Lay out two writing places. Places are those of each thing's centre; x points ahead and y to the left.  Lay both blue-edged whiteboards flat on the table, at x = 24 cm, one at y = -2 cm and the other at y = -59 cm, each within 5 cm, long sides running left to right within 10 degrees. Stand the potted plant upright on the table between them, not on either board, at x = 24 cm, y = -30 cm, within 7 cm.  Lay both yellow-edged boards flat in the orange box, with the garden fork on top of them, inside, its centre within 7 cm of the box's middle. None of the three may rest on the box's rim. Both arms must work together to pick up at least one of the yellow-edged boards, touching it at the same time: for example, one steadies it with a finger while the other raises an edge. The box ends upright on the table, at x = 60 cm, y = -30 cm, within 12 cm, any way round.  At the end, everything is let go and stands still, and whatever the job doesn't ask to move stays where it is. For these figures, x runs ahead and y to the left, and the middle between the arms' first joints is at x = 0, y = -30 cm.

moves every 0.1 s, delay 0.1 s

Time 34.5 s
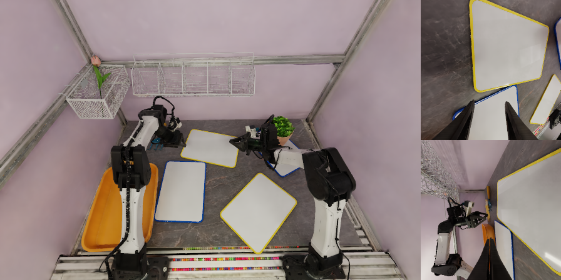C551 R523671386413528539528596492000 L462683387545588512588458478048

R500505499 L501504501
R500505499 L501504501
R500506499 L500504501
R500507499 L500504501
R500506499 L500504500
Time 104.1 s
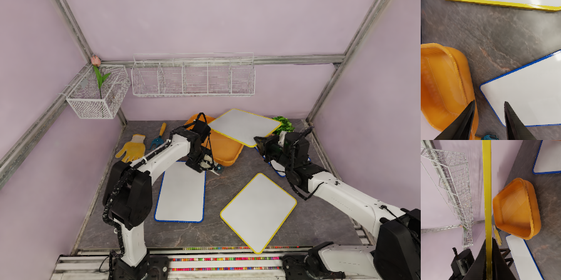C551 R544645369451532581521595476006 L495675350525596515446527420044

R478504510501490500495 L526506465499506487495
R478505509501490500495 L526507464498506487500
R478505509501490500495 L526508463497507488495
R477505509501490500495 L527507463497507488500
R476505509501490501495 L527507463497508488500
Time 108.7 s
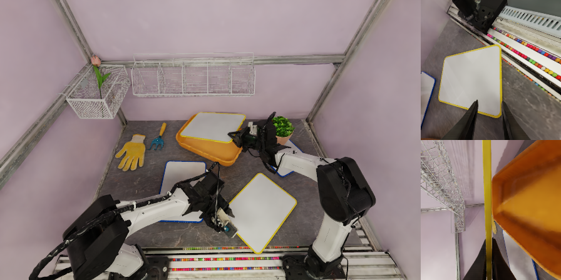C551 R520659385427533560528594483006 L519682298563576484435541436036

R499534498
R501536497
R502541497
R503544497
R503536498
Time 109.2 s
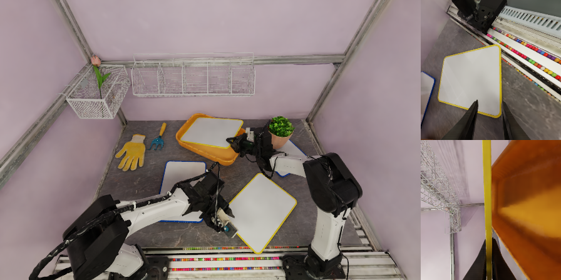C551 R519672385427534559529594482006 L519682298563576484435541436036

R502526499
R502512500503502501495
R503508498
R502504498501502500514
R502502498500502500511
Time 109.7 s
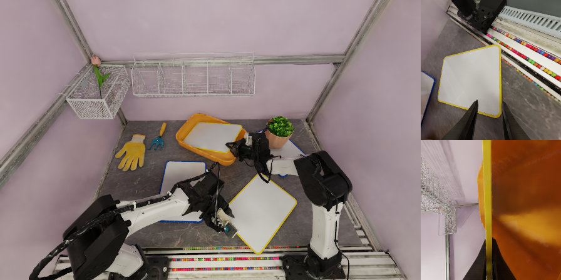C551 R519677385426532560529594484007 L519682298563576484434540436036

R501499498496502493528
R501499497491502485519
R502499496487502478524
R505498494486502475515
R510508490484502472516
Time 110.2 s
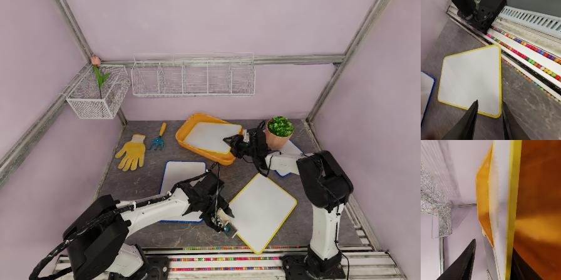C551 R516672388431543558540590481049 L519682298563576484434540436036

R514521486481502470509
R517533481478503468500
R519539480477503468500
R521547478476503467500
R523556477475503466500
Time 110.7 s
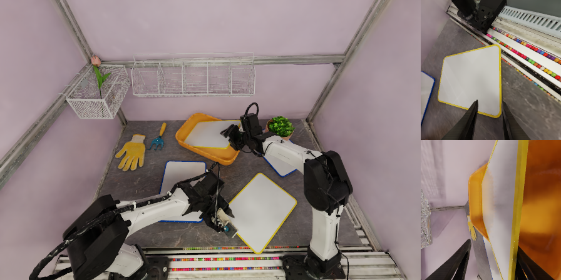C551 R516669389447566553562573472058 L519682298563576484434540436036

R524557474474503465500
R524551474475502466500
R526541473476502466500
R529535472477502466500
R529530472480502473500
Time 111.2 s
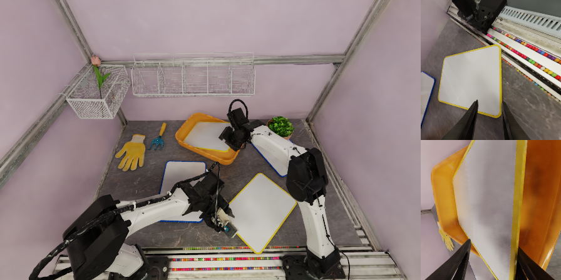C551 R518677389472587540581544461058 L519682298563576484435541436036

R528529471483502479500
R528516471486502484500
R525501475489502488500
R522485480491502491500
R521475481492502492500
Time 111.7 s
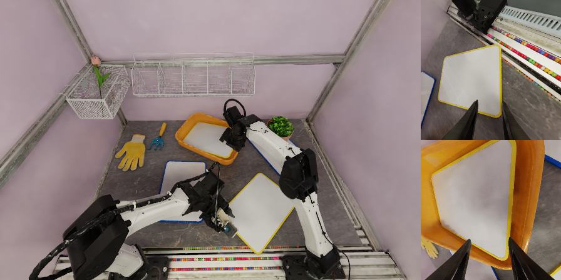C551 R521676386482592534585532458058 L519682298563576484435541436036

R521485480491502491500
R520504478489502490500
R521521476487502489500
R520525478488502490500
R519523482489502491500
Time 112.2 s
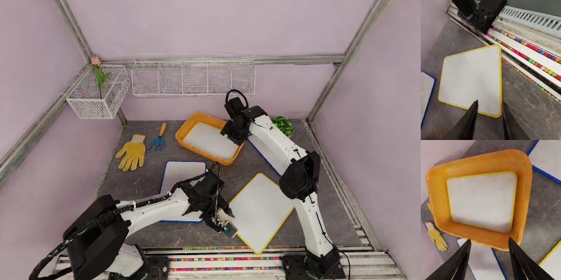C551 R521666385481592535585534459058 L519682298563576484435541436036

R518523482490502491500
R515518485491502492500
R512514487493501494500
R508508492495501496500
R504506496497501498500
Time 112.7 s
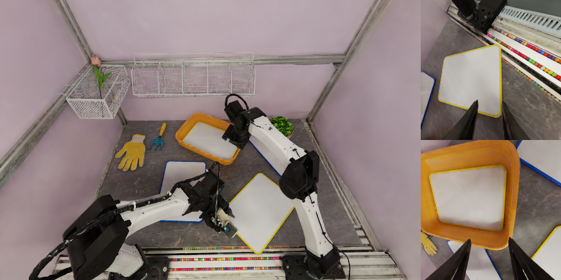C551 R525671381488595529586524456058 L519682298563576484435541436036

R502503498
R500502501
R499502501
R499502502
hold
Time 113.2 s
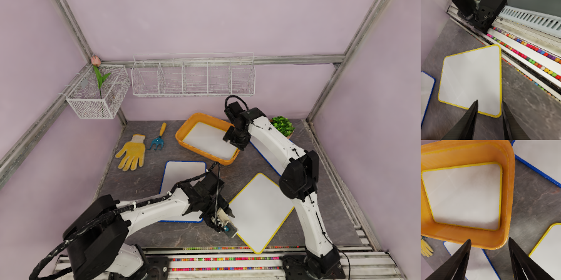C551 R526672380489596527587522455058 L519682298563576484435541436036

R499499502
R499498502
R499497502
R499497501
R499497502
R499497502
R506499497498492499500 L500501500
R512502492495485496500 L500503500
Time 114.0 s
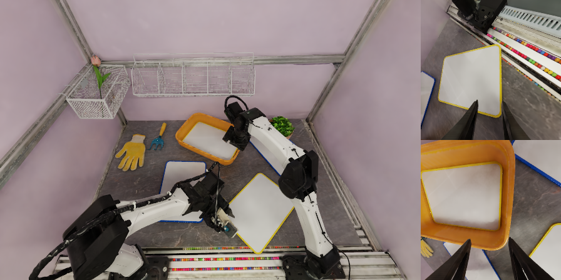C551 R526672380489596527587522456058 L519682298563576484435541436036

R519504486493478495500 L500504500
R522505481491474494500 L500505500
R522505477490472495500 L500505500
R522501473489470496500 L500506500
R523498471489469498495 L499507500
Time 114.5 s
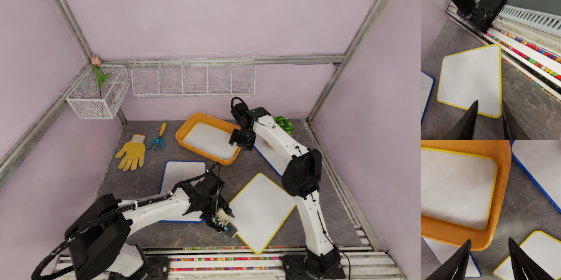C551 R535676377491598515597512477058 L519682298563576484434541436036

R524494471490469500495 L498508499
R525492469490469502500 L498509498
R524489470491469504500 L497510497
R523489470492469506500 L497511497
R523491469492469507500 L496511497
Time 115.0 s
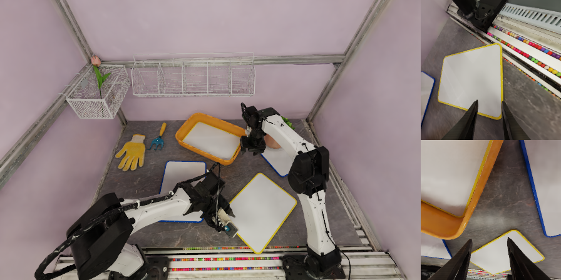C551 R546679371490599498599510508054 L520683299563576484435541437036

R523494468492469509500 L497511497
R522495469492469510500 L496511497
R520497470493469512500 L496511497
R519499470493470514500 L496511498
R516500471494472515500 L497511498
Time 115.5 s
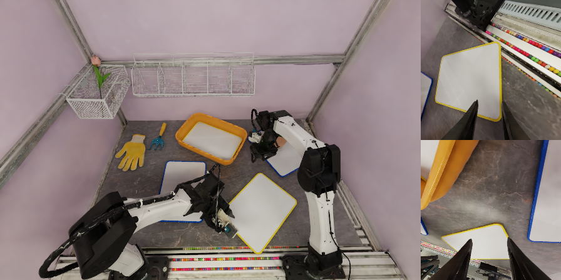C551 R558684363485597483591521537054 L520685298563576484434541437036

R512500474496475516500 L497510498
R507497477497478515500 L496509498
R500492483499484512500 L496508498
R497491487500487511500 L496508498
R497492486500489511500 L495508497
